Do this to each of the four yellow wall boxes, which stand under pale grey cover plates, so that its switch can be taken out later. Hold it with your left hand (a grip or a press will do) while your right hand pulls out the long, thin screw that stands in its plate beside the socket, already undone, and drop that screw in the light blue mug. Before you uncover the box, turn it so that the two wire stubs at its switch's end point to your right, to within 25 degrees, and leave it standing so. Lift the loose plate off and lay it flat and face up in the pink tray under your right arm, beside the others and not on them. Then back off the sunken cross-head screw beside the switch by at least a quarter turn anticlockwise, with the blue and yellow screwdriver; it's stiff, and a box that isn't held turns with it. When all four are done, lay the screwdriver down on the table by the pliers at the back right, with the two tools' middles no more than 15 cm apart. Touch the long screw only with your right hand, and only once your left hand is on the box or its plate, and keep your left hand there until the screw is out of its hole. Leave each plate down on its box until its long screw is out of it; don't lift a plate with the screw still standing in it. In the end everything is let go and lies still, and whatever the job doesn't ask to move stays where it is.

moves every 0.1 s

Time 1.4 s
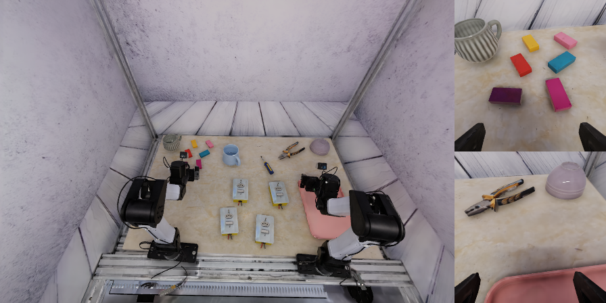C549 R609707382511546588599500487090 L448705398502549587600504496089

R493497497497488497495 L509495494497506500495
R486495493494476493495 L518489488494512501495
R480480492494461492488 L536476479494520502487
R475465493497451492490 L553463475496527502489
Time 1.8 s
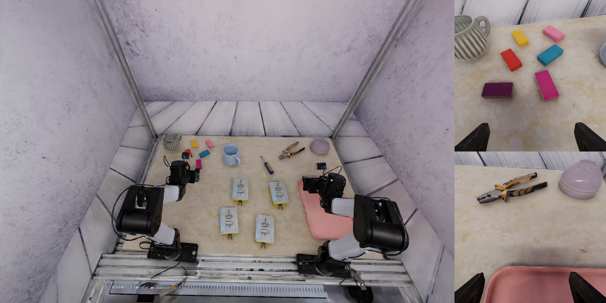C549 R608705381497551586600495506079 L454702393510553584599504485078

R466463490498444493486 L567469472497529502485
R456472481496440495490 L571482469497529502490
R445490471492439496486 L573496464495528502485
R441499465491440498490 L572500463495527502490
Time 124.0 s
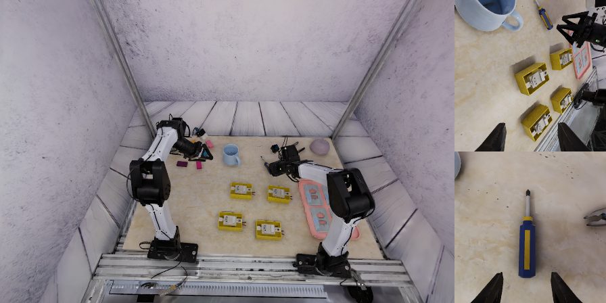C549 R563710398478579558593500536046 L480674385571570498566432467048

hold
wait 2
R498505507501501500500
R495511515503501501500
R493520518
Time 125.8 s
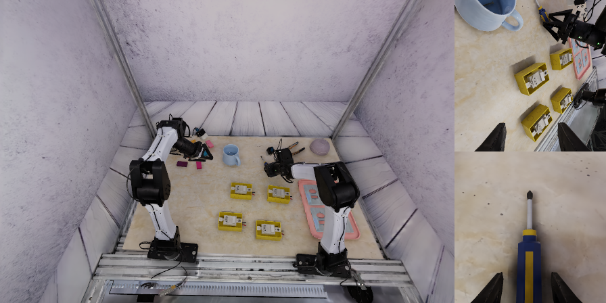C549 R560721405477577559593500536046 L480674385571570498566432467048

R502504498
R502504497
R502504497
R502504497
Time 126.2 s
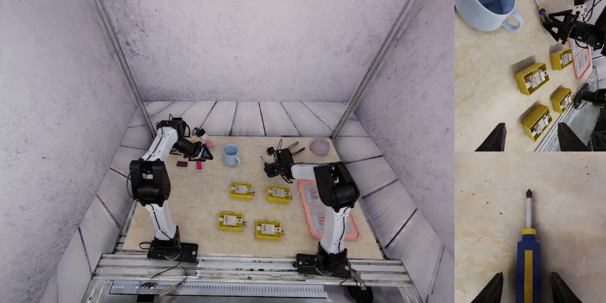C549 R560721404477577559593500536046 L480674385571570498566432467048

R501502498
hold
hold
hold
R500500500499500499463
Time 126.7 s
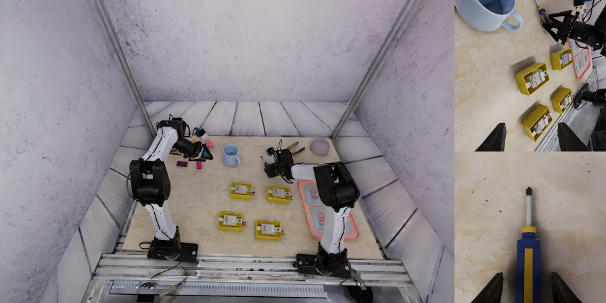C549 R560721404478578559593500536037 L480674385571570498566432467048

R500500500499500499463
R500500500499500500481
R499499500499500500487
R500489498497501500487
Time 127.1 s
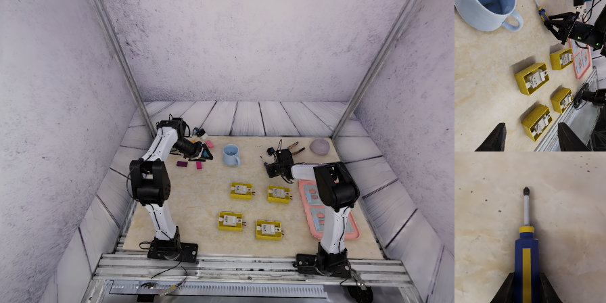C549 R560721404478578559594500535022 L480674385571570498566432467048

R502479495496501500487
R498455494499507505490 L514499503499498498500
R493430494504512510490 L528498506498496496500
R479412483511522522490 L553497503496496493500
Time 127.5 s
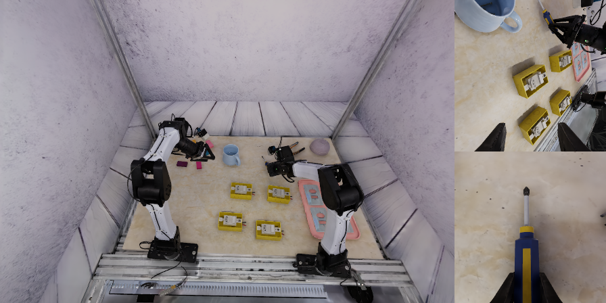C549 R559714401479579557596505529022 L484675385572570498566431469048

R467405473517529532490 L572495499494497491500
R460424455515533538490 L582492497495498489500
R459443447512534540490 L584489498496498488500
R464456452511534538490 L576490501498498488500
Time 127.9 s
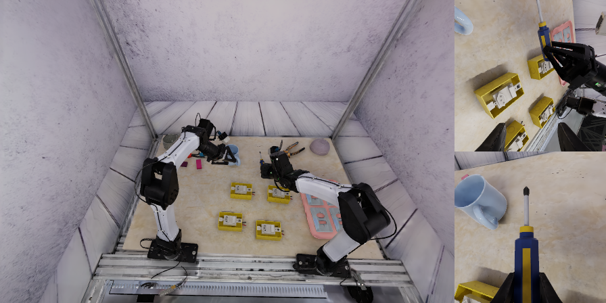C549 R544695384474566571595531506022 L509675381576564492560425472048

R470458457511533536490 L570491503499499489500
R478460471511525528490 L552496503499500492500
R484463481511517520490 L538499501499501494500
R495470495509512513490 L521495503500500496500
